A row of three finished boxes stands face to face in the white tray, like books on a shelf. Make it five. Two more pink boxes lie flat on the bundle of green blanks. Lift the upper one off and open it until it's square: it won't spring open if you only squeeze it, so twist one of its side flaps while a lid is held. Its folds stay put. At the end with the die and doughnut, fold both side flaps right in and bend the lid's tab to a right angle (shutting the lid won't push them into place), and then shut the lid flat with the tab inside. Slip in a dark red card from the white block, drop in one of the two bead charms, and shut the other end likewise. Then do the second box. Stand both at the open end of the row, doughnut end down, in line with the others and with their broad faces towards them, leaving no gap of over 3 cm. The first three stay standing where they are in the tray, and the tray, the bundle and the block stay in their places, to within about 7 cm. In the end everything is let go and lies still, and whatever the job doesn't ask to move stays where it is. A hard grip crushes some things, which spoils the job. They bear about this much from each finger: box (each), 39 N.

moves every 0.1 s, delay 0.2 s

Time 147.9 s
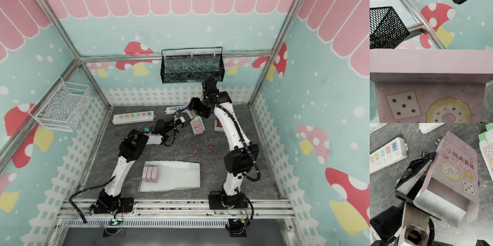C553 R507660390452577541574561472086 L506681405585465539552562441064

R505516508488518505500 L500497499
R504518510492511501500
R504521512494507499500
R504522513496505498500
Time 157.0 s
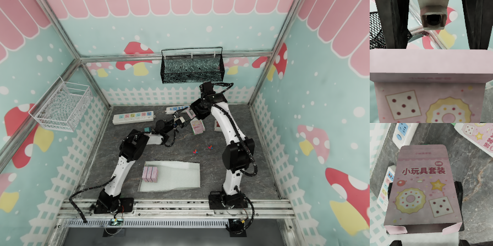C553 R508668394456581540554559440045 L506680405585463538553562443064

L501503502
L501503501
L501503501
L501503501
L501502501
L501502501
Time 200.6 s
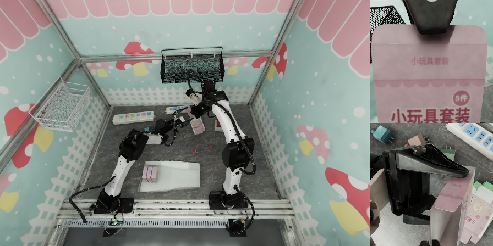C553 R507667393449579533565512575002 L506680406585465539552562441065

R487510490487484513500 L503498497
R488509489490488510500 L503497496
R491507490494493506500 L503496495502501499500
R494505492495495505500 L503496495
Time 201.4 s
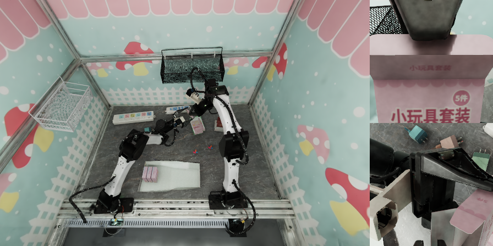C553 R504669392434574513549530582017 L507680405585465538552562441065

R499505497497500500500 L496501504
R500505498 L496501504
R500504497 L496501504
R500504496 L497501503
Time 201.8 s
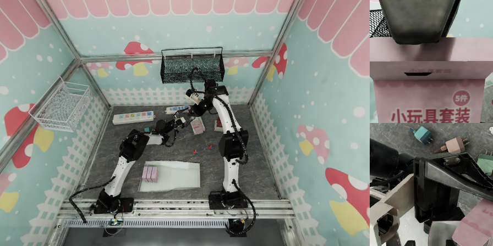C553 R503669392432572511547532582023 L507680404586464537552562441065

R499503496 L498501503
R500502496 L499500502
R505497496 L499500502
R508493496 L499500502
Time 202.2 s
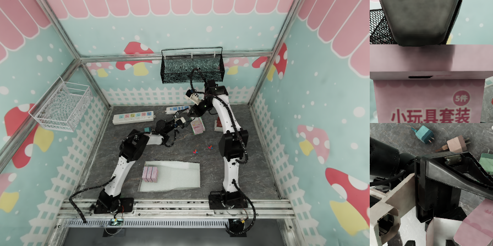C553 R503670392431572510546533582023 L507680404586465537551562441065

R512488496 L499500502
R515483498 L499500502
R514484501 L499500502
R509489500 L499500502
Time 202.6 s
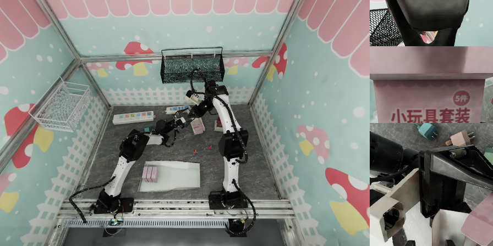C553 R504668390432573508547535581023 L507680404586465537551562441065

R504494499 L499500502
R502495500
R502494502
R502494502503500500500
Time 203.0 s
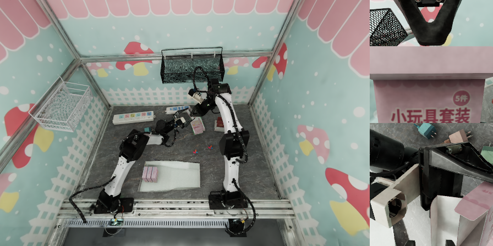C553 R506667390432573507547536581023 L507680404586465538552562441065

R502494502503500500500
R502496502
R502498502
R502499501
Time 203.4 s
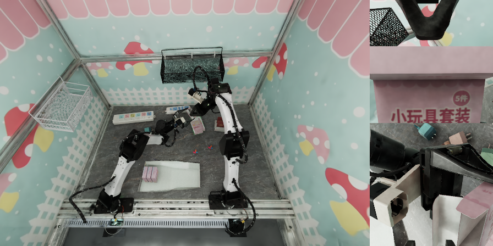C553 R506666390432573508546535582023 L507680405585464538552562441065

hold
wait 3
R498504501500499501509
R496508502500497503509
R496508502500497503505
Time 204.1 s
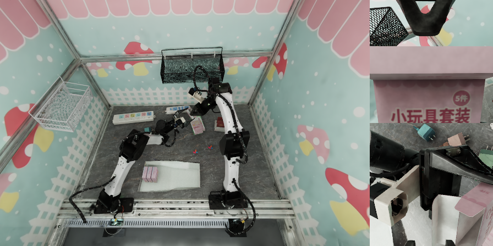C553 R507666390432572509547534582027 L507681405585465538552562441065

R495510503499497503500
R494510504500497504500
R494512504499497504500
R493513504499496504500
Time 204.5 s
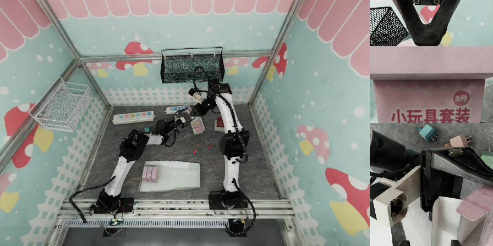C553 R506667390430571508544534583032 L507681405585465538552562441065

R493512504499496504500
R493513504499496505500
R494510503499497504500
R496508502499498503500
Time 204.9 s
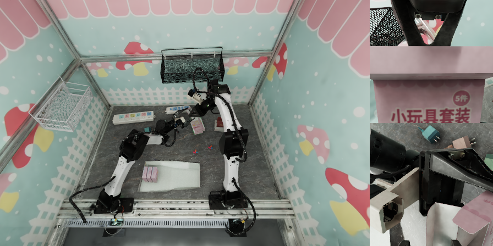C553 R505669391428569505541536584032 L507680405585465538552562441065

R497505501
R498505501
R498505500
R498505500
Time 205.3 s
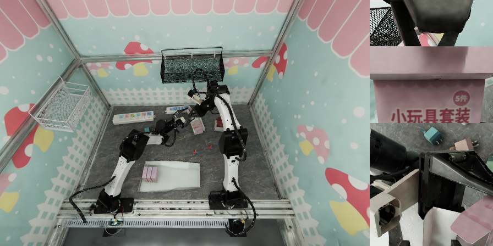C553 R504670392427568504539536585032 L507680405585465538552562441065

R498505500
R498504499 L500498499
R498503498 L501498498
R499503498 L501498498
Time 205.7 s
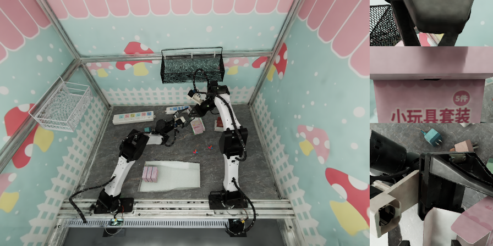C553 R504671392426567504538537585032 L507681405586465539552562441065

R500503498 L500498498
R500503498 L499498499
R500503498 L500498499
R501502498 L500498499
R501502498 L500497499
R501502499 L500497499
L499497499
L499497499
L499497499
L500497499
L500497499
L499497499
L499498499
L500498499
L500498499
L500498499
R500501500500500499473 L499498500
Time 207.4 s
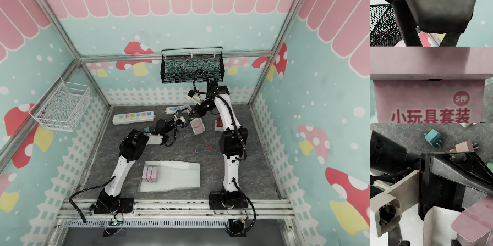C553 R504671392425566504538537585032 L507681405585465539552562441065

R500501500500500499473
R499500500501500500487
R502500505503501499500
R502500505503501499500
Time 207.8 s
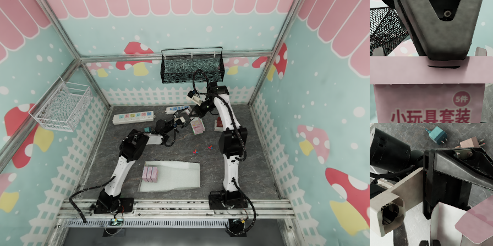C553 R503671391425566502537540584003 L506681405585464538552562441065

R501499504503500499500
R501499504503500499500
R501499504503500499500
R501499504503500499500
R501499504
R501499503503500499527
R501499503502500499527
R500498501501500501516
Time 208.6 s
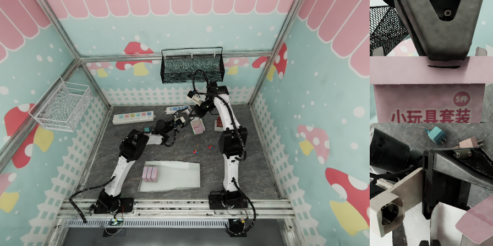C553 R503672391426567502538539584008 L506681405585465539552562441065

R499497500 L502498497
R499497500 L502498496
R499497499 L502498497
R500496499 L502498497
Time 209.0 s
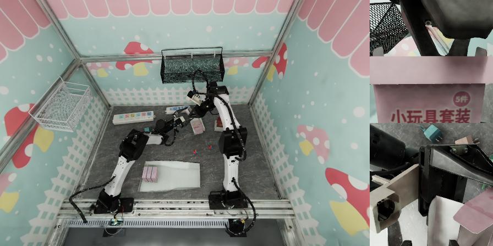C553 R504672392427568503538537585029 L506681406585465540553561441065

R501495499 L502498497
R504492499 L502498497
R507488498 L502498497
R512484498 L502499497
R515482495 L502502499
R510485492498499502500 L502504502
R506490491497499502500 L501504503
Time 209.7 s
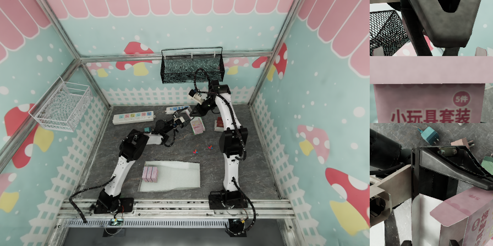C553 R507670394427568505539535585029 L506679405585463538553562442065

R500494490496499502500 L501504503
R498495491496499502500 L501504503
R497494492497499502500 L501504503
R497493493498499502500 L500503502
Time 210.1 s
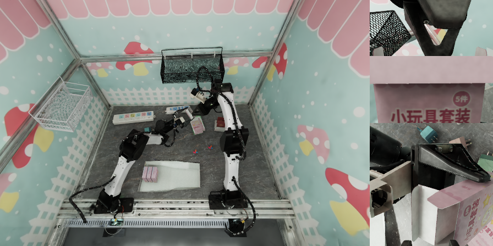C553 R509669393427568505539535585029 L506680405585463538553562442065

R497493494498500502500 L500502502
R497495495
R497496496
R498496498
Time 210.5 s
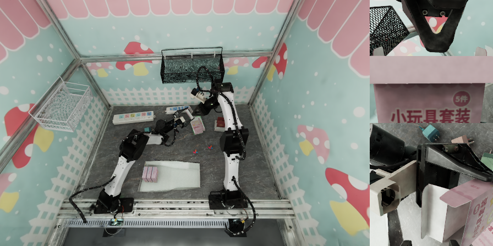C553 R509668392427569504539536585029 L506681405585465538552562441065

R498496498
R498497499
R499497499
R500498500
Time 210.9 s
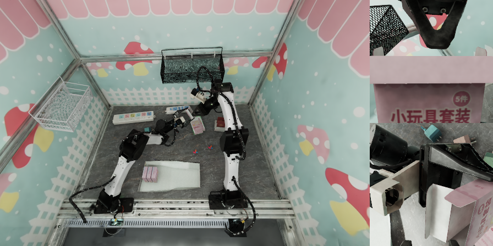C553 R509668392427568503538537585029 L507681405585465538552562441065

R500498500
hold
R503496500509500501500
R507493501517500502500
R513486501525499502500
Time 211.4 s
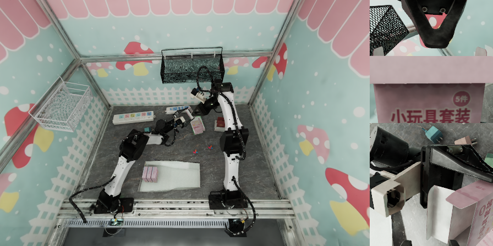C553 R508668392426567503538538584029 L507681405585465538552562441065

R519475507533499502500
R519475512532499501500
R516481512527499500500
R509489511510499499500
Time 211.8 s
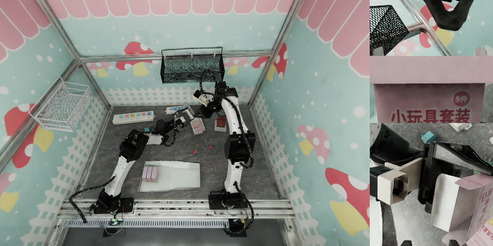C553 R512666389425565514538524589029 L507681405585465538552562441065

R506495508495499499500
R505496506484499499500
R505504501476500498500
R512510493476506500500
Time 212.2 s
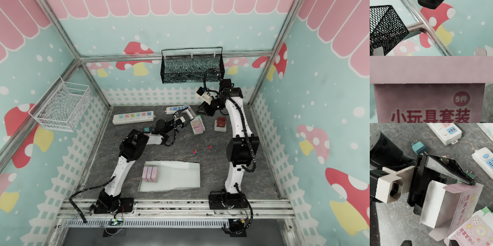C553 R514660392425562521538514592029 L507681405585465538552562441065

R511511488480506500500
R510507489486505500500
R506505493492503500500
R503504496495501500500
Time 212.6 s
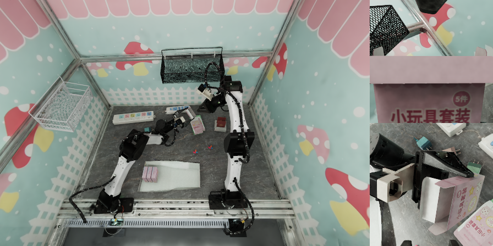C553 R516660393425565514541529587029 L507681405585465538552562441065

R503504497496501500500
R503503498497501500500
R502503498497501500500
R502503498497500500500
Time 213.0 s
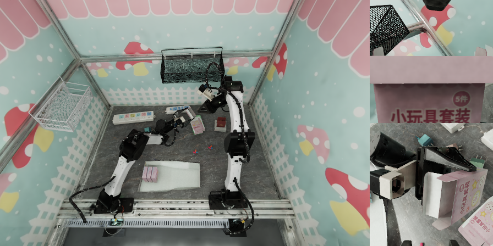C553 R517660392425565513542531585029 L506681405585465539552562441065

R501503498
R500503498
R500503498
R500503498
R500503497
R500502497
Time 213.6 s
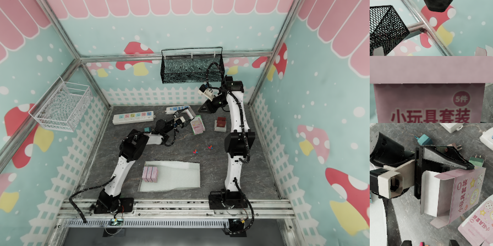C553 R518661392425565513542532585029 L506681405585465538552562441065

R500500496
R500500496
R500500496
R500500496
R500500496
R500500496
R500500496
R500501496
R500501496
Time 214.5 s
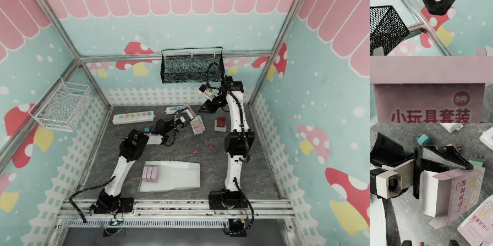C553 R518661392425565513542532585029 L506681405585465538552562441065

R500501496
R500501495
R500501495
R500500495
R500500495
R500500495
R500500495 L499501500
R500500495 L499500500
R500500495
R500500495 L499501500
R500500495 L500501500
R500500495 L500501500
R500500495 L500501500
R500500495
R500500495
R500500495
R500500495
R500500495
R500500495
R500500495
R500500495
R500501495
R500501495
R500501495
R500501495497500500500
R500501495
R500501496
R500501496
R500501496
R500501496
R500501495
R500501495
R507511499494506495500 L500504500
R515522502491511490500 L500507500
R522530506491516485500 L500510500
R528531512495519481500 L500513500
R531529520500521480500 L500514500
R534526530507522479500 L501515501
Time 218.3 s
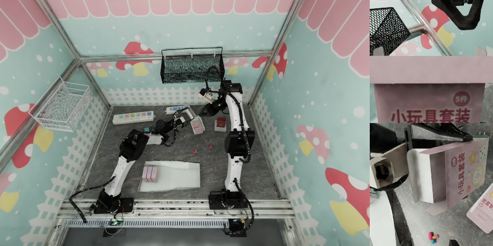C553 R520668389430571506551543575029 L506680405585464538553562442065

R536525540512522478500 L501516501
R537524546515523478500 L501517502
R538522549518523478500 L501517502
R540520549519524478500 L501517502
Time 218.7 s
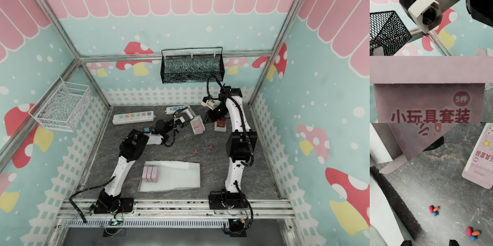C553 R527679384445583503570544556029 L506679405585463538553562442065

R541517549520525478500 L501517502
R542514550522525478500 L501516502
R542512550523525479500 L501511501
R542510549523525479500 L501504500
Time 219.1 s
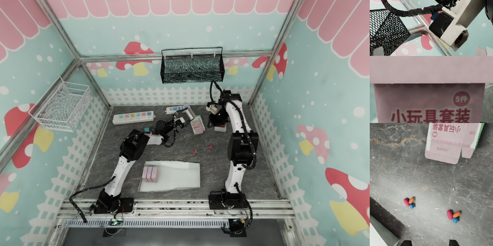C553 R536690383465593507588531537029 L506682405585464538552562441065

R534501550524519484500
R532498550525519485500
R531496549525518485500
R530496546525517485500
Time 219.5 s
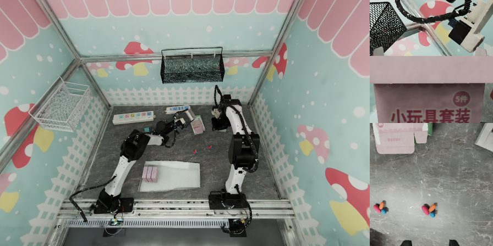C553 R543696383479597511596519522029 L506684405585465538552562441065

R525492547525513488500
R523490547525512489500
R522488548525511490500
R522489546525510490500
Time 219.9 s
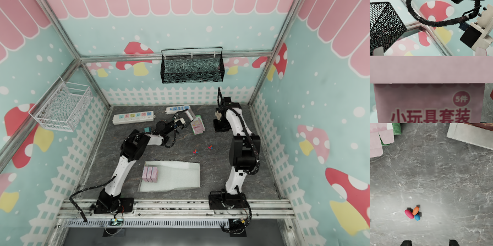C553 R548700382489599513599509510029 L506684405585465538552562441065

R522488545524510490500
R521488545524510490500
R521487546524510490500
R520487545524509490500
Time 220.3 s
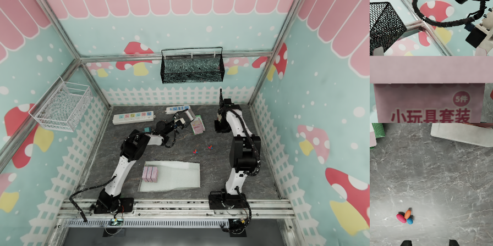C553 R550702382494599515600505503029 L506684405585465538552562441065

R517485546524529498500
R515483546524550506500
R513482547525568512500
R513482546524577516500
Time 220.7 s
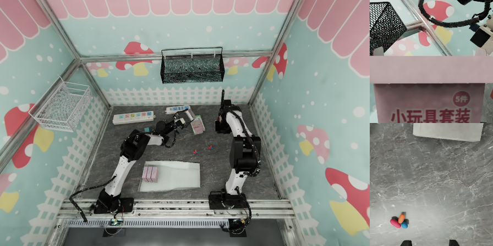C553 R552703381499599516599503489029 L506684405585465538552562441065

R513482545524582517500
R512483545524584518500
R512483545524586519500
R512483545524586519500
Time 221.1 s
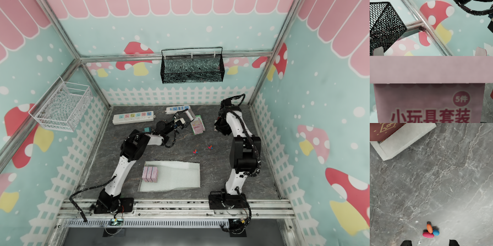C553 R553703382499599517567513427029 L506684405585465539552562441065

R512482545524563512500
R512482545523540505500
R512483545523522499500
R512483544522512496500
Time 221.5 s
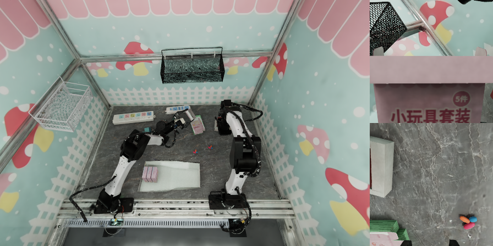C553 R553703382499598517501517402029 L506684405585465539552562441065

R512483544522507495500
R512483544522505494500
R511483543522503494500
R509484540520502495500
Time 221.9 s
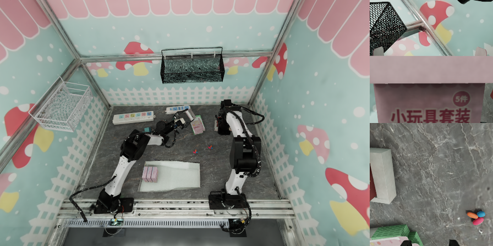C553 R553703383500598519488519403029 L506684405585465539552562441065

R507487536517501496500
R504490531515500498500
R502491527513499499500
R500493523511499500500
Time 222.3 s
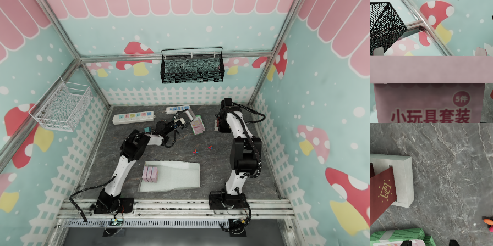C553 R556700388505596527487528405029 L506684405585465539552562441065

R499494518508499500500
R499495514506499500500
R499497509504499500500
R499498506
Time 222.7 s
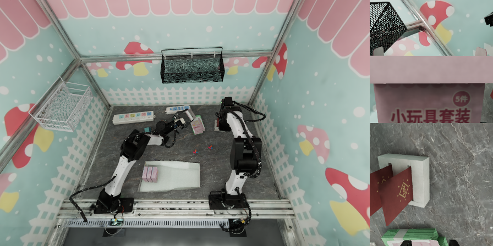C553 R556699392506594533486534407029 L506684405585465539552562441065

R499499503
hold
hold
hold
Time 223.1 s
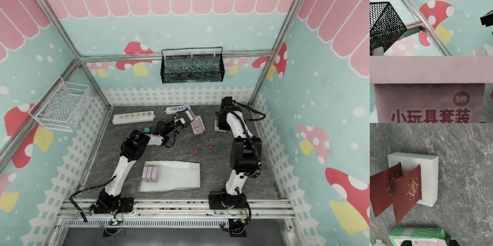C553 R556698394506593536487537408029 L506684405585465539552562441065

R501503512492500501500
R504504524485501501500
R504505522486501501500
R504515513483501502500
R503519499480501502500
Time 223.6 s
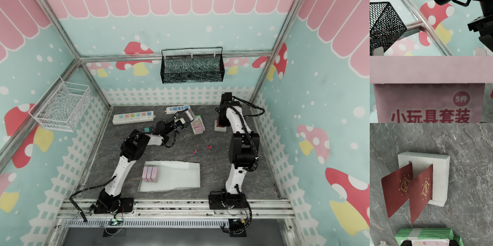C553 R557697401506594533487534407029 L506684405585465539552562441065

R503517506482501502500
R501521500485500502500
R500522491488500502500
R499520488491500502500
